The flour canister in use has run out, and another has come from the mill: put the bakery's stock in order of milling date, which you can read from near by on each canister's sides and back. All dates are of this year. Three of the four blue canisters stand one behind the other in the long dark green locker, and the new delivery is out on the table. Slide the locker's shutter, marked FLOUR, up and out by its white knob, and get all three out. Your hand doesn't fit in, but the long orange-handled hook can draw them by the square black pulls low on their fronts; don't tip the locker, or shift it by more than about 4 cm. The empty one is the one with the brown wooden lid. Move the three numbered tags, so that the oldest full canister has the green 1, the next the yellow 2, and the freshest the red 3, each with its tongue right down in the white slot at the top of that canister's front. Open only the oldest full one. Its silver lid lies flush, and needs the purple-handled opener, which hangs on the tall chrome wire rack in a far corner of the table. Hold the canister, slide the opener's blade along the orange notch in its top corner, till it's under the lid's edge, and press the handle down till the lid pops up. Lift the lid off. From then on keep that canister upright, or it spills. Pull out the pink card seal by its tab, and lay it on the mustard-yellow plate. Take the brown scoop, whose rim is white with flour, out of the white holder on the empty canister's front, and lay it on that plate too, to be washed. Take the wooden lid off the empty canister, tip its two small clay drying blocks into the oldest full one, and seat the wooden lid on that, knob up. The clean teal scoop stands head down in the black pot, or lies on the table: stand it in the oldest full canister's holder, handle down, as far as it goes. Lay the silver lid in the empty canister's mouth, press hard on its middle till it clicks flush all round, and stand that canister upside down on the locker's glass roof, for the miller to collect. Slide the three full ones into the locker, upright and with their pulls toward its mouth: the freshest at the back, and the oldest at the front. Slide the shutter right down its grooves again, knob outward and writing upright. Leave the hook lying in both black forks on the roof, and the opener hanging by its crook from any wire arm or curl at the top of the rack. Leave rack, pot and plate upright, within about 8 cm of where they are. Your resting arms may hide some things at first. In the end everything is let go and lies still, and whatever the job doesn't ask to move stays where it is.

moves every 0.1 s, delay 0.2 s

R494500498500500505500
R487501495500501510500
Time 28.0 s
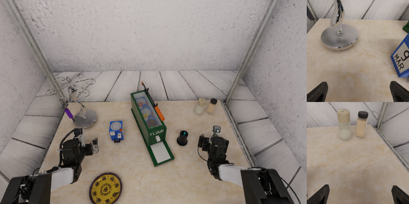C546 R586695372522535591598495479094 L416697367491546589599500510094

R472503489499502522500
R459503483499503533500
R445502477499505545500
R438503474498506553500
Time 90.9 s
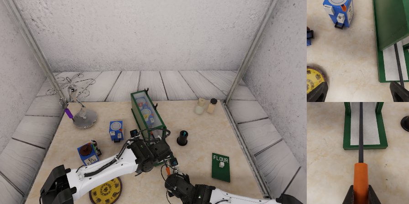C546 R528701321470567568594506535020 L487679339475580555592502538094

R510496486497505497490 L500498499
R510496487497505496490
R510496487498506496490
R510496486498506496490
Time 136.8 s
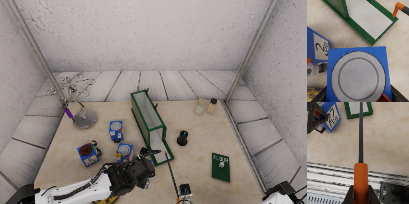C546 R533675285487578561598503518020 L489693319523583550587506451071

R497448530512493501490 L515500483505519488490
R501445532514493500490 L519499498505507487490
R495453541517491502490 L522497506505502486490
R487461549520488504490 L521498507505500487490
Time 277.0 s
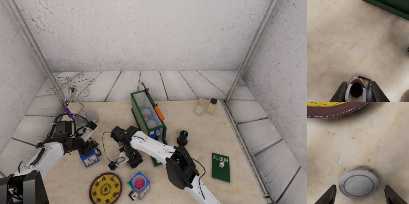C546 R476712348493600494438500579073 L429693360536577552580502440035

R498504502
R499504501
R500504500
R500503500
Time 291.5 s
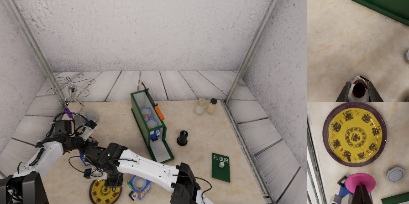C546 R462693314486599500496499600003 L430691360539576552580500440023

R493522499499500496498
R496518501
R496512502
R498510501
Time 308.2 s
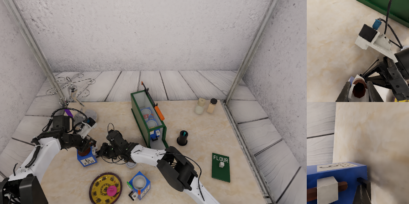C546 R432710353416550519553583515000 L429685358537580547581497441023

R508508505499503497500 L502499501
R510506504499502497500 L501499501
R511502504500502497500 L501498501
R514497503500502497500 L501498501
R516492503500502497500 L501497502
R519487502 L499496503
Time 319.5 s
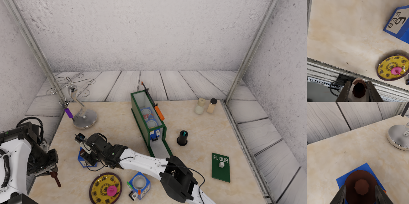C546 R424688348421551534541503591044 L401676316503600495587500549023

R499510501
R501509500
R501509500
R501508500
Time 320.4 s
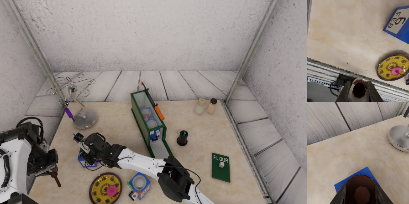C546 R422690348421552534541503591044 L401676316503600495587500549023

R500498500
R500498500
R500498500
R500498500
R500498500
R500498500
R500498500
hold
R500498500
hold
R500498500
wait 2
R500498500
hold
R500498500500500501460
R500498500500500501460
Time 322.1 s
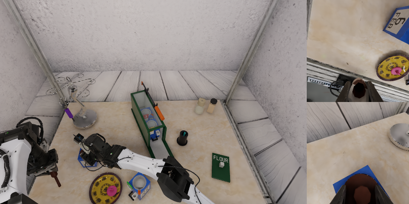C546 R423691348422552534541503591044 L401676316503600495587500549023

R500499500500500501476
R500499499500499501480
R500499499500500501480
R500499499500499501480
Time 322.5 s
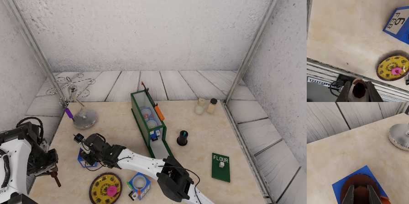C546 R423691349422552534541503591020 L401676316503600495587500549023

hold
hold
hold
hold
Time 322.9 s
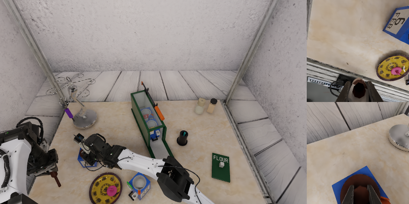C546 R422691349421551534541503591020 L401676316503600495587500549023

hold
hold
hold
R501497499
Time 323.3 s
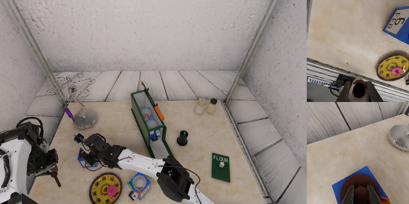C546 R422691349421551534541503591020 L401676316503600495587500549023

R501494499
R502490499
R502486499
R505480498
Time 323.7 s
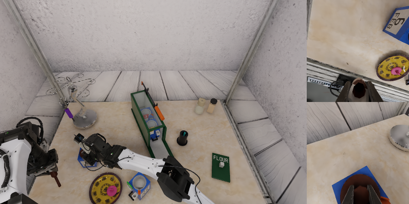C546 R422691348421551533540503591020 L401676316503600495587500549023

R507474497
R508470498
R507469499502501503490
R504475501502502503490
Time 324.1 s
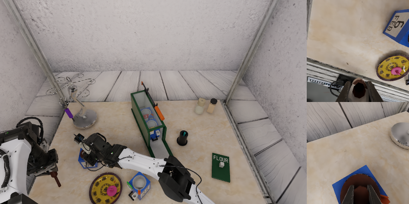C546 R424689347422553532539504592020 L401676316503600495587500549023

R502483502502502502490
R500489503502502502490
R500491503502502501490
R500491504502502502490
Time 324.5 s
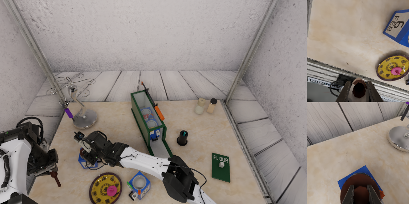C546 R425685346421552532539504592020 L401676316503600495587500549023

R500490504502502502490
R500490504502502502490
R499490503502502502490
R499490503502501502490
R499491503
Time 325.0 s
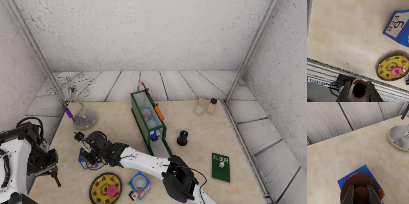C546 R425685346421553532539504592020 L401676316503600495587500549023

R499492503
R498494502
R498495501
R498496501
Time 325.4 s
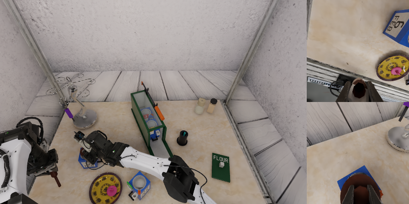C546 R426684347421552533540503592020 L401676316503600495587500549023

R498496501
R499496501
R499498500
hold
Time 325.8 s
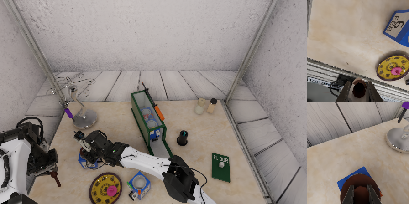C546 R425683347421551533540503592020 L401676316503600495587500549023

hold
hold
R508499500500501500490
R515497499500502501490
R532493497501504502490
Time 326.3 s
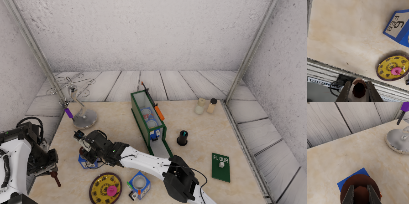C546 R425682347420550533540503592020 L401676316503600495587500549023

R546489498501506503490
R563488499501508503490 L507502500498504499490
R573486500501510503490 L514504501497508499490
R580491498500511502490 L531509502494516499490
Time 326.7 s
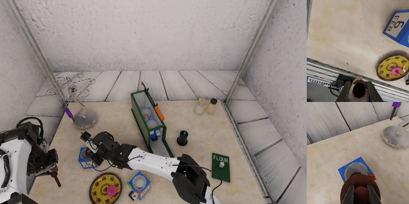C546 R439679345421550536543502590020 L401676316503600495587500549023

R582495495499511501490 L544513502491523499490
R583502493498512500490 L559519502487531499490
R584507492497513499490 L566522503485535499490
R585512493497514498490 L564527501483534500490
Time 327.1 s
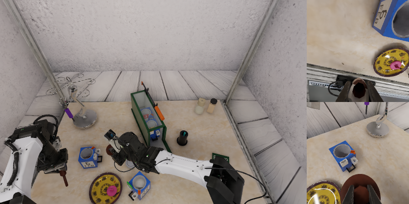C546 R466673343425548545552502585020 L414678319502600491597501526023

R586515493496515498490 L557529499483530501490
R586519493496517497490 L543528497485523502490
R587522492495518497490 L534527496487518502490
R587528490493519495490 L527527495487515503490
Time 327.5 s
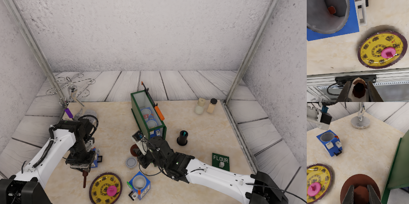C546 R494670342431546556564502577020 L435686321496597475599501488023

R589533489492519494490 L525529494487514503490
R588537487491519494490 L522529493487512504490
R588540485490518493490 L519528492488511504490
R576540483488515493490 L512521492490508503490
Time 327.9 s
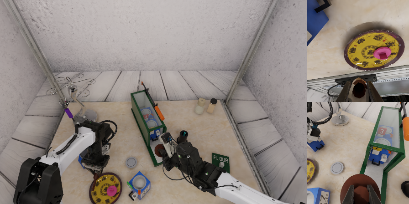C546 R522671341443544570578503562020 L444694320489593465596501472023

R564540481487510494490 L507515492491505503490
R545534486489507495490 L502509493493503502490
R532529491492505496490 L500506493494502502490
R514526494492501497490 L500504494495501501490
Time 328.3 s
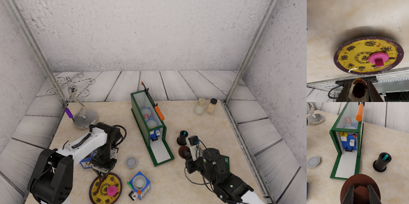C546 R547672339459544580589503545020 L447699319484591461594501466023

R504526494492499497490 L500503494495501501490
R500528494491498497490 L500503494495501501490
R499527494491498497490 L500503494495501501490
R499526494491498497490 L500503494496501501490
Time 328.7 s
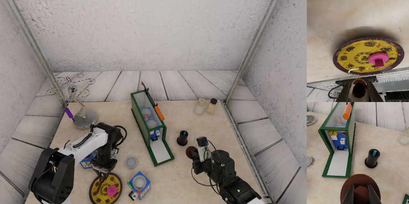C546 R551672339461543582591502542020 L447699319484590460594501466023

R499525494491498497490 L499501495497501501490
R499523495492498498490 L499500496
R499516496494498498490 L499499496
R500507498 L499500497
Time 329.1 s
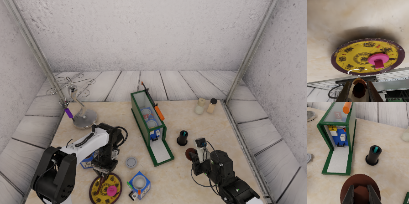C546 R550677338461548579590502543020 L448700319484590459594501465023

L499500498
R500498501
R500497501
R500497501
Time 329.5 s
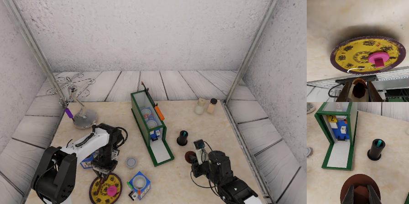C546 R550679338461551577590503544020 L448700318483589458593501464023

R500497501
R500498501
R500498501
R500498501
R500498501
R500498501
R500498501
R500498501
R500498501
R500498501
R499498501
R499498501
R499498501
R499497501
R499497501
R499497501 L500504500
R500498500 L500509501
L500516502501500500490
L502522506503500499490
L502520507504499498490
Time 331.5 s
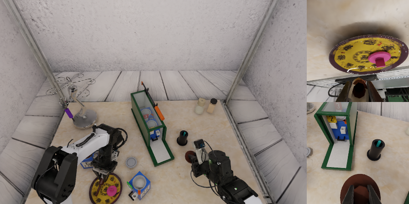C546 R550679338461551577590503544020 L447702317482588456593501464023

L503517507504499498490
L503513507504500498490
L502511506503500499490
L502507505
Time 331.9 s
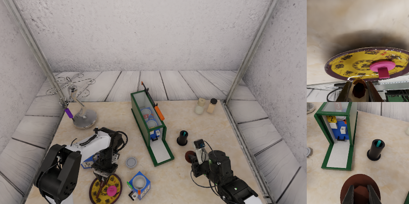C546 R550679338461551577590503544020 L447707317482588456593501464023

L501504504
L501502504
L501502504
L501501504502500499516
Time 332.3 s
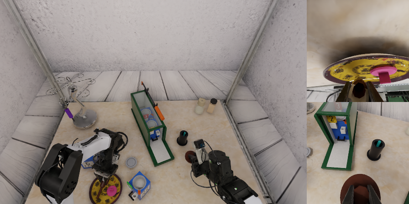C546 R550679338461551577590503544020 L447708317482588456593501464023

L501501504502500499516
L501501504502500499514
L501500502
hold
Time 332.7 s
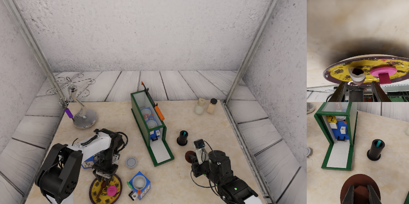C546 R550679338461551577590503544020 L447708317483588457593501464038

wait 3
L500494501499500500500
L501489502
L502479504498500501500
L502470506
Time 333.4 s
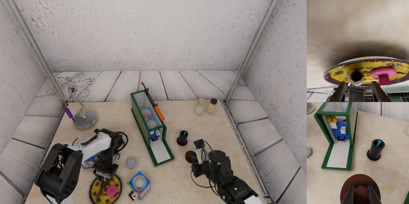C546 R550679338461551577590503544020 L447708317483589457593501464038

L501456505499501501500
L498447502500502501500
L488450516506521507500
L478457533513538513500
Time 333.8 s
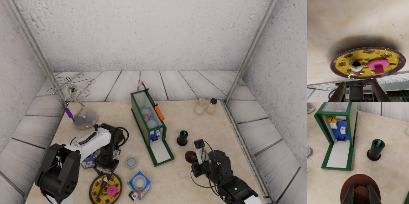C546 R550679338461551577590503544020 L449699321483589458593501464038

L473467547513553519500
L472474555511559523500
L473478555501559526540
L475483552492556529540
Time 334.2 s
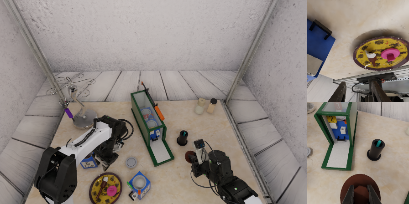C546 R550679338461551577590503544020 L444689331461590481571517431038

L478488549486551531537
L479488545483547532517
L488492531489530522509
L497498520495515511500
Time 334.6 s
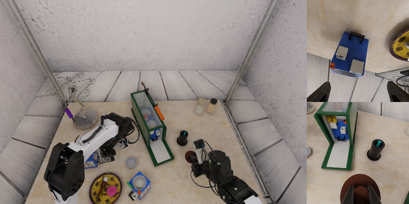C546 R550679338461551577590503544020 L437687345435576500523519405093

L501499510499506505500
L502498507501503503500
L502498507501503503500
L501498507501502502500
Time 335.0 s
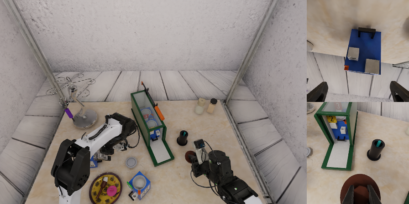C546 R550679338461551577590503544020 L435687348430571503511515402094

L501498506501502502500
L501498506502502502500
L501499505
L501499504
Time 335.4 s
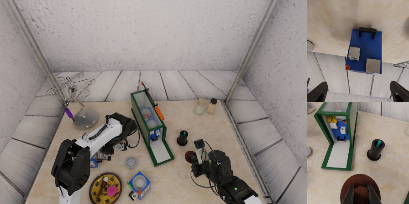C546 R550679338461551577590503544020 L436687348429570504509516402094

L501500503
hold
hold
hold
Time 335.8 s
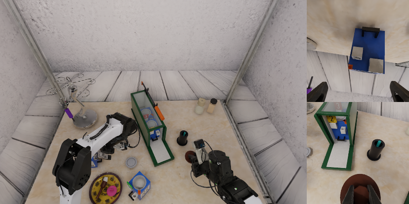C546 R550679338461551577590503544020 L436687349428569506508516402094

hold
L496504497497498500500
L492507494495496500500
L485514491491494500500
L480520488489493500500
L475523488488493500500
L476525489490495500500
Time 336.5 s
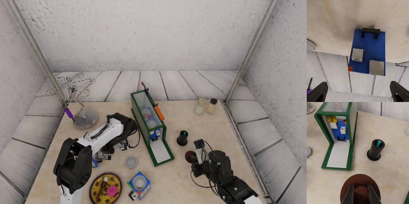C546 R550679338461551577590503544020 L434689349428569502510514401094

L480525493492497499500
L482524496494499499500
L483519494495499499500
L484515491494498500500
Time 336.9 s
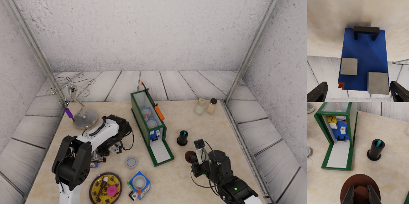C546 R550679338461551577590503544020 L427695347427568495513506401094

L489509491495498500500
L492505493497498500500
L494504494497498500500
L494504493497498500500
